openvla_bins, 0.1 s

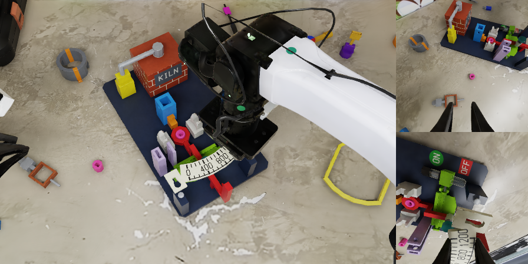R 55 25 647, -3 47 88, 74 60 -30, 30. L -267 22 573, 45 -19 87, 78 56 -28, 22. Camera 709, 2 -46 -89

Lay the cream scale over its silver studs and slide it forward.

129 130 130 127 129 127 0 128 128 128 128 128 128 62
